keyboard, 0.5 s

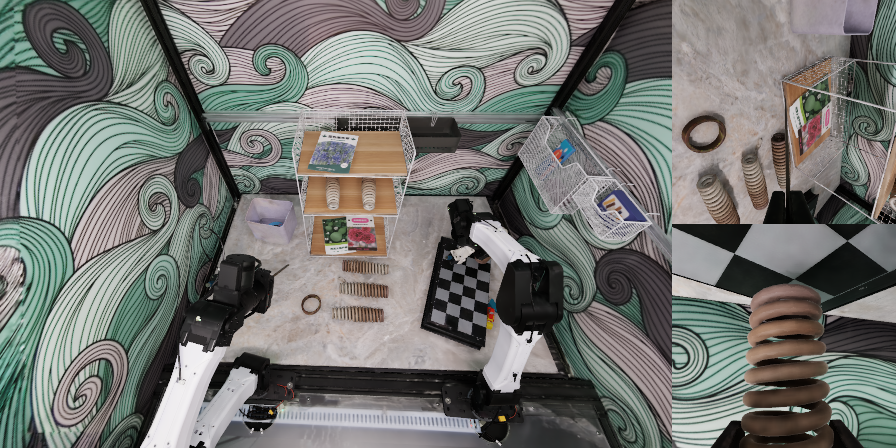R 486 760 492, 75 64 16, -22 2 97, 48. L -188 652 328, 15 71 69, 15 -70 70, 3. Camera 897, -2 79 62, 100 2 0

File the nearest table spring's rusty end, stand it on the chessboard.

R> d1 f14 x25 L> f1 x3
